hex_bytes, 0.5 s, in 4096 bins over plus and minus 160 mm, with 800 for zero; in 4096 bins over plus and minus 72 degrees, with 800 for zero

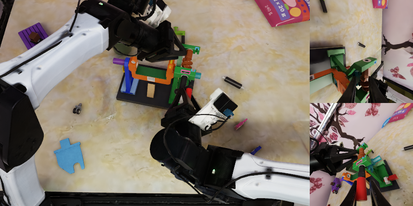R 67 542 258, 2 21 98, 71 69 -16, 25. L 53 535 376, 74 67 8, 67 -73 -14, 24. Camera 712, -1 91 41, 100 1 0

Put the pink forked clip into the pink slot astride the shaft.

7FA7F87C980A7F9803B9E80A8017CE803807803C0E
